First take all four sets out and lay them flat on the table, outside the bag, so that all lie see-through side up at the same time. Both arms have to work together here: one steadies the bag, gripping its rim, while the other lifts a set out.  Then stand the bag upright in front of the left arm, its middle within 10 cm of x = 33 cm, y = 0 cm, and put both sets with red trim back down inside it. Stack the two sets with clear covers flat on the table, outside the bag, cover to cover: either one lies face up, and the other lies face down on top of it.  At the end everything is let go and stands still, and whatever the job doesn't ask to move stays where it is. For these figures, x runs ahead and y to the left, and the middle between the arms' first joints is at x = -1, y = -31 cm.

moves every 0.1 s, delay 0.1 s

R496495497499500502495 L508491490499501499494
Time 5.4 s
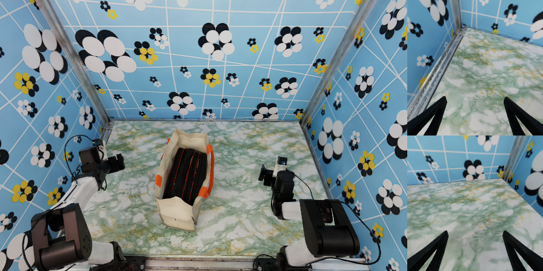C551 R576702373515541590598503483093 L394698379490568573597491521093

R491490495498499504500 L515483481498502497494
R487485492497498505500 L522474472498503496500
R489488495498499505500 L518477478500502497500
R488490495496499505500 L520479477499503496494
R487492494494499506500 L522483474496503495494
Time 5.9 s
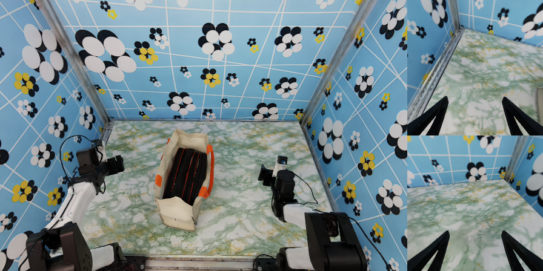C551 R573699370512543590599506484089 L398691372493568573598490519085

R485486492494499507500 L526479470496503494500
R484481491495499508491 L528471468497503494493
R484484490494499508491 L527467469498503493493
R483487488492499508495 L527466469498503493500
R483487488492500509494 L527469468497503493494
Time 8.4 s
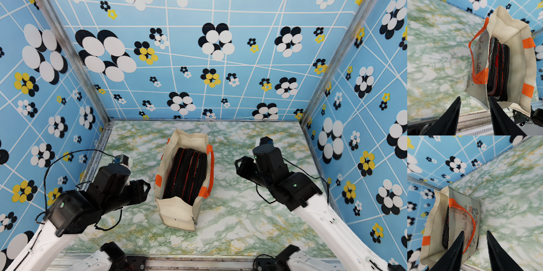C551 R527652348464569563584554489038 L451661328530578556594465498046

R477491491491502500500 L505491499501495497500
R474496494490502496500 L497493501501495498500
R468496496490501494500 L495492502502495499500
R467500498491501491494 L495492502502496499500
R469503500491502488494 L496492501502497499500
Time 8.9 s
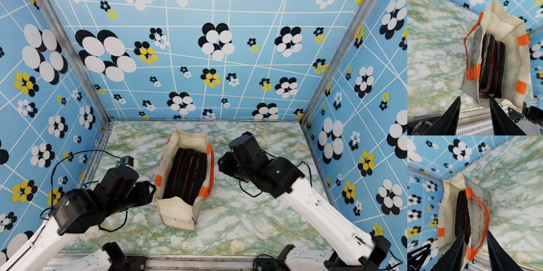C551 R512649346462576553585551487036 L453661327530578555593464501046

R477505501493502488500 L496492502502498499500
R479507501493502487500 L497493501
R483508500493502487500 L498496500
R486504500495502488500 L498499500
R489506499495501489500
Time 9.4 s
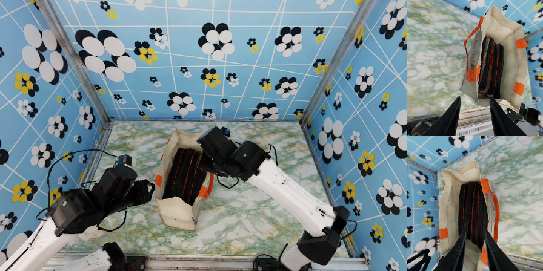C551 R497650348470584545590541485033 L453659327530577556593463501046

R494506498496502489500
R494505499497502490500
R496505499497501491500
R498506499497501491500
R500505499498501492500
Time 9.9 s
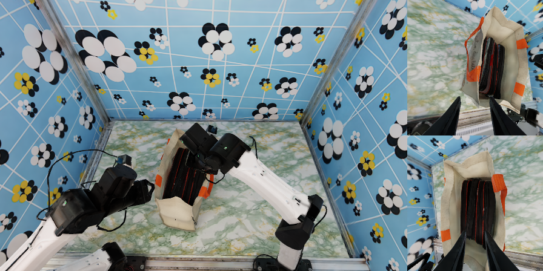C551 R491651349475588541593534484033 L452659328530577557593463502046

R499505498498501492500
R500505498498501492500
R499504499498502493500
R502505499499502493500
R505505498499502494500
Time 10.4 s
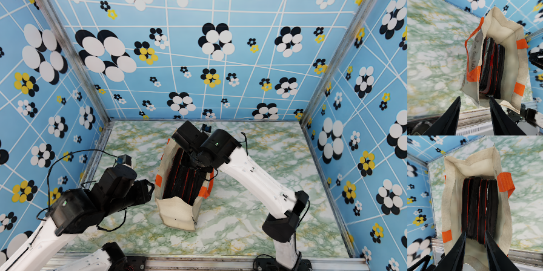C551 R488651349478589539594530484033 L452659328530577557593463502046

R507505497500502494500
R506503499500502495500
R505503500500502495500
R505503500501502496500
R505503499500501496500
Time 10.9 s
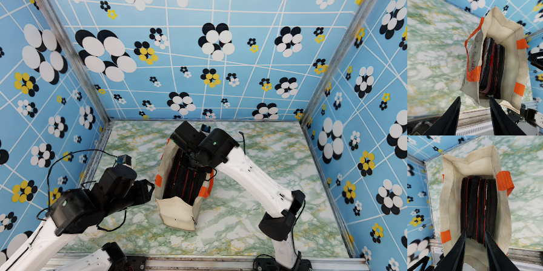C551 R488651349480590539595528483033 L452659328530577557593463502046

R504503499500501497500
R503502499
hold
hold
hold
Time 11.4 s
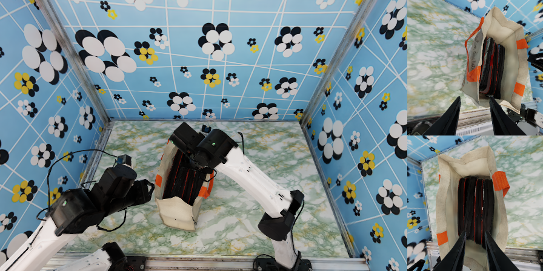C551 R489652348483590539595525482033 L452659328530577557593463502046

R502512502499499496500 L505505508
R506523504499498492500 L510510516
R506533504498498489500 L512516519
R504533504500498489500 L514520519
R502528505501498490500 L513521517
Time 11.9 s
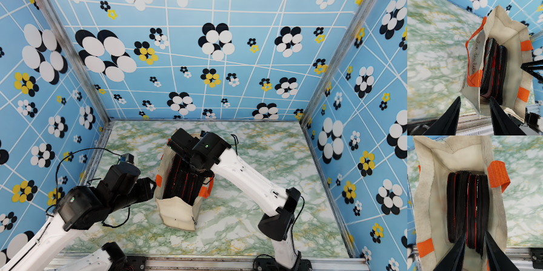C551 R492662348494594535597513482033 L453665332527579556594465504046

R501528504502498491500 L512517516502502498500
R499520504502498493500 L511509513503502497500
R499519504501499494500 L511507512503502497500
R498515505502499495500 L510507511503502498500
R500517504501499495500 L508509510
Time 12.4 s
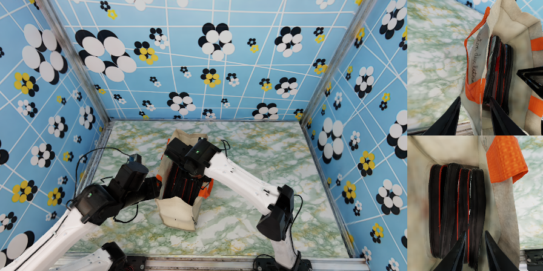C551 R492670349503594535598503482033 L456671336528578556593464504046

R500517502500499495500 L508508509
R499514502500499496500 L507505507
R499509502501499497500 L506502505
R499506502 L505500504
R500504502 L504497503
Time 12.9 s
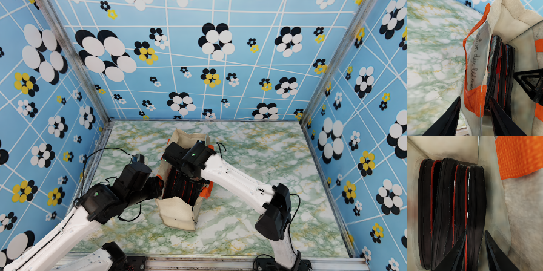C551 R492675349507593535599499483033 L457673337528578557593464503046

R500503502 L504494502
R500503501 L504492502
R500503501 L504488502
R500503501 L503487501
R500502501 L502490500500501499460
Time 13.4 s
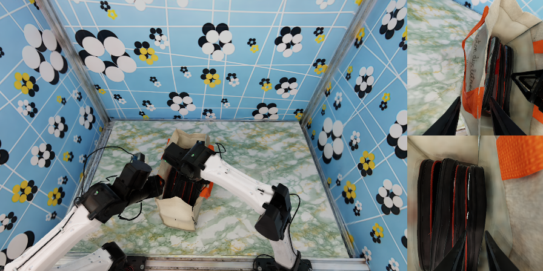C551 R492675349508593536599499483033 L457671338528577557593464503046

L502495499500501499460
L502497499499501500475
L501499499499500500494
hold
L499500500498497499500
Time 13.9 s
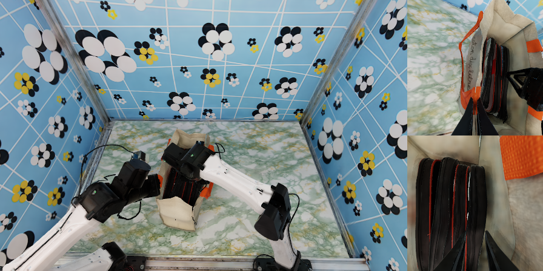C551 R492675349508593535599498484033 L458670338530577557593465498005

L499500500498497499500
L499500500498497498496
L498500500499497498496
L498500500499497498496
L498500500499497499496
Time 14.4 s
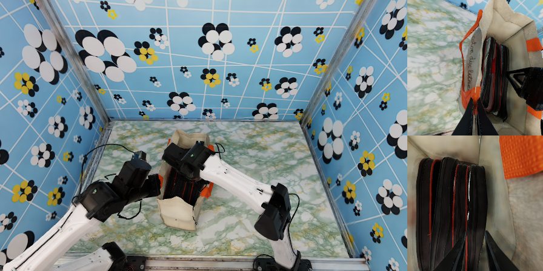C551 R492675349508593535599498484033 L459670338530577556593464499005

L498500501
L498500501
L498500501
L498500501
L498500501
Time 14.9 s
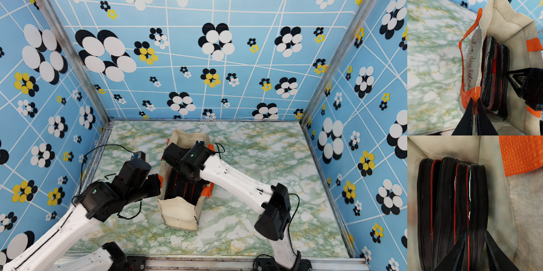C551 R492675349508593535599498484033 L459670338530577556593463501005

L498500501
L498500501
L498500501
L498500501
L498500501
L498500501
R503505500500498500500 L498500501
R507511501500497500500 L498500501
R507510500500497500500 L498500501
R503499500501498503500 L498500501
R501494501502499505500
R502498501501499504500
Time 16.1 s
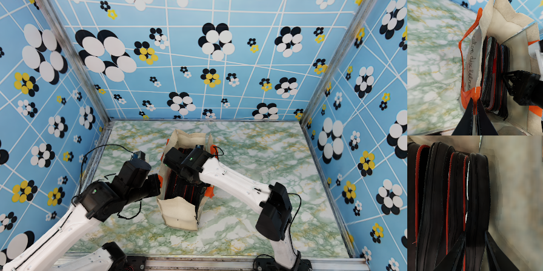C551 R492681349509593535599495487033 L458670338530577556593463501005

R503503500500499503500
R502505500
R503506499
R503508498
R503511498
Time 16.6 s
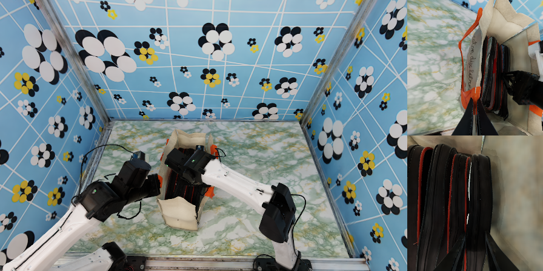C551 R492682349507593537599498487033 L458670338530578556593463501005

R503513498
R504513498
R504512498
R504512498
R504512498497500498500
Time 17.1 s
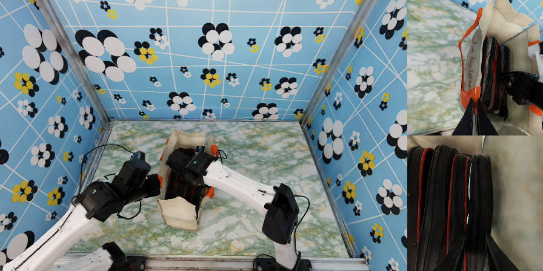C551 R492682349505592538599500487033 L458670338530578556593463501005

R504512498497500498500
R504512498497500498500
R504512498497500498500
R503511498497500498500
R504512498497500498500
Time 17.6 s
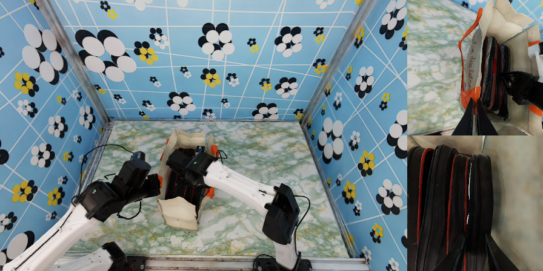C551 R492682349505592538599500488033 L458670338530578556593463501005

R504511498497500498500
R504512498497500498500
R504511498497500498500
R504512498497500498500
R504512498497500498500
R504512498497500498467
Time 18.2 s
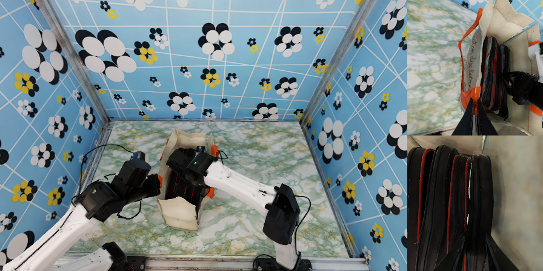C551 R492682349504592538599501488033 L458670338530578556593463501005

R504511498497501497467
R505512498496500497482
R504511498496500497487
R504511498497500497487
R504510498497500497487
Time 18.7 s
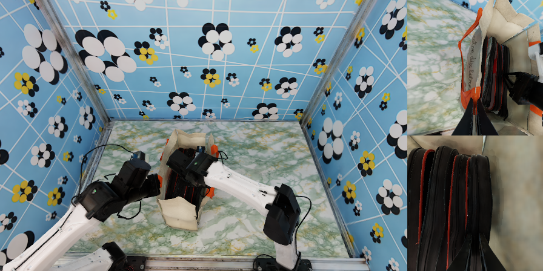C551 R492683349504592539599501487014 L458670338530577556593463501005

R507510498497500497490
R510511497496500497490
R512511497496500497490
R515511497496500497490
R514511497496500496490
R512511497496499496490
R511511497496499495490
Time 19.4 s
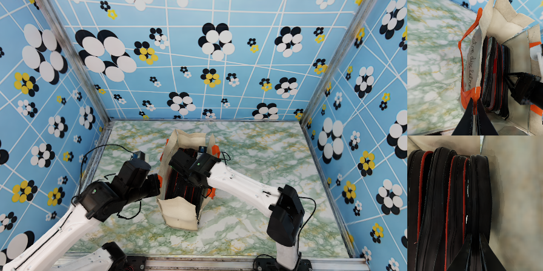C551 R493683349502592539599504487014 L458670338530577556593463501005

R511511497496499495490
R511511497496499494490
R511511497496499494515
R511511497496499494515
R510510497496499494513
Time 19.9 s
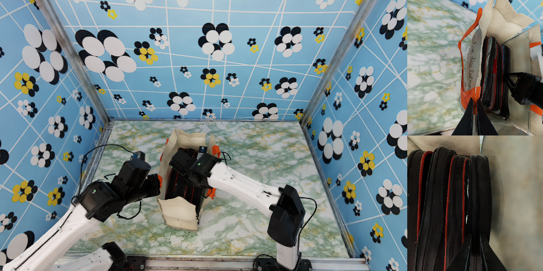C551 R494683349503592539599503487027 L458670338530577556593463501005

R508508497496500496500
R506504497497500497500
R505501497
R504502497
R504503497
